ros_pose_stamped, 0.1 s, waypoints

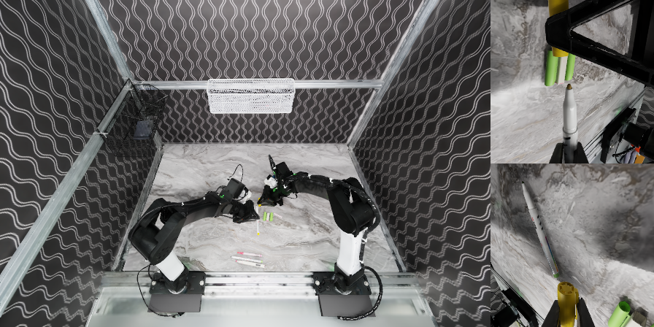R 318 -17 58, -3 65 -76, -7 -76 -64, 13. L 234 9 85, 0 -70 -71, 2 -71 70, 9. Camera -135 48 899, 63 1 -77, 0 -100 -1
right_pose: {position: {x: 0.3178, y: -0.0169, z: 0.0583}, orientation: {x: -0.938, y: 0.026, z: 0.028, w: 0.345}}
right_gripper: {position: 0.0128}
left_pose: {position: {x: 0.2341, y: 0.0088, z: 0.0851}, orientation: {x: 0.925, y: 0.011, z: -0.003, w: 0.379}}
left_gripper: {position: 0.0090}

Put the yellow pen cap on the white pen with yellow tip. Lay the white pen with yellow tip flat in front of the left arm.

right_pose: {position: {x: 0.3201, y: -0.0085, z: 0.0816}, orientation: {x: -0.925, y: 0.002, z: 0.003, w: 0.381}}
right_gripper: {position: 0.0000}
left_pose: {position: {x: 0.2328, y: 0.0088, z: 0.0849}, orientation: {x: 0.926, y: 0.006, z: -0.003, w: 0.376}}
left_gripper: {position: 0.0000}
